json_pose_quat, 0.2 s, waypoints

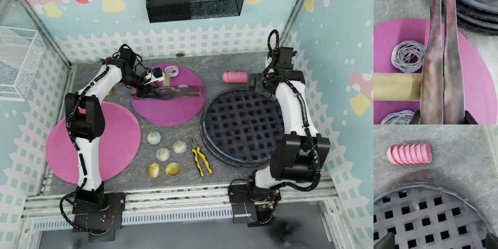R 377 -371 199, 55 -9 -83, -16 -99 0, 93. L 445 62 106, -1 -70 -71, -100 0 1, 39. Camera -139 -50 899, 46 -1 -89, -6 -100 -2
{"right": {"position": [0.377, -0.371, 0.199], "rotation": [0.024, 0.954, -0.079, 0.290], "gripper": 0.093}, "left": {"position": [0.445, 0.062, 0.106], "rotation": [0.273, 0.656, -0.652, 0.264], "gripper": 0.039}}

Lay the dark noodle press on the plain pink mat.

{"right": {"position": [0.376, -0.371, 0.199], "rotation": [0.024, 0.954, -0.078, 0.290]}, "left": {"position": [0.445, 0.061, 0.104], "rotation": [0.277, 0.653, -0.653, 0.266], "gripper": 0.022}}
